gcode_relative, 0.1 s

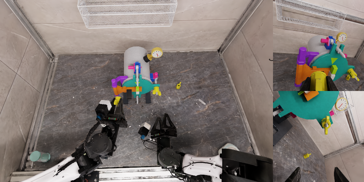R 236 -95 166, 100 -7 -2, -2 -48 88, 51. L 270 94 284, 98 -22 0, -22 -95 22, 21. Camera 33 30 838, 45 -2 -89, -4 -100 0

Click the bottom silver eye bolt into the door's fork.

T1 G91 G1 X5.0 Y4.9 Z-3.6 A-1.2 B0.3 C-0.2 S51.3
T2 G91 G1 X0.0 Y0.0 Z0.0 A0.0 B0.0 C0.0 S10.1
